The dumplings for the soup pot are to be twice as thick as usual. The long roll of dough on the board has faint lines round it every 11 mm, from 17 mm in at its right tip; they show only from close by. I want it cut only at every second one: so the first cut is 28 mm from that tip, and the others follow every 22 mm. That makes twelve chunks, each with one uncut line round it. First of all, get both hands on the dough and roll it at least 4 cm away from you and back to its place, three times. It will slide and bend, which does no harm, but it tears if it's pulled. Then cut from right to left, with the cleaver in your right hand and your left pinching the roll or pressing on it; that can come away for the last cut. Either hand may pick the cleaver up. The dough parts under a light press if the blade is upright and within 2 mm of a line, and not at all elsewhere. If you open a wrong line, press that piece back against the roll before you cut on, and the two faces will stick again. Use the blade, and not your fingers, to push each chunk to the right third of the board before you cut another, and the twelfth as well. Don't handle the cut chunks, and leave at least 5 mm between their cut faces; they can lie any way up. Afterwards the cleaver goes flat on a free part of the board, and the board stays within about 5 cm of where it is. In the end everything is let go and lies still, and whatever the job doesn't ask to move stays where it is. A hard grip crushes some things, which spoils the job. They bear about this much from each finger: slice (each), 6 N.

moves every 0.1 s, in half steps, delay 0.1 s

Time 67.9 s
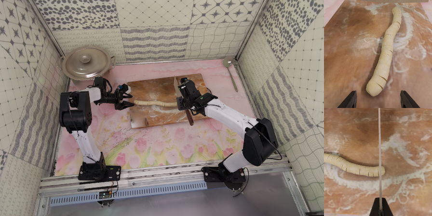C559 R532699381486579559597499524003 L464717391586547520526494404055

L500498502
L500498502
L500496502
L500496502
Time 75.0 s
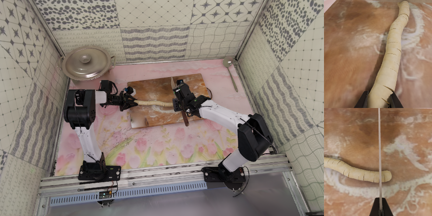C559 R527704383487577562597498523003 L470725394585548522528494404026

R502516498
R502518498
R502522498
R504528497
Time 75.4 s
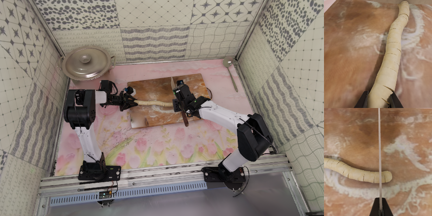C559 R527705383486577563597499523003 L470725394585548522528494404026

R504526497
R504524497
R505520495
R505520495
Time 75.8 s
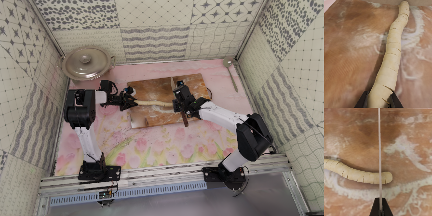C559 R527706383486576564597499523003 L470725394585548522528494404026

R505520495
R505518495
R505518495
R503516492
R501514490
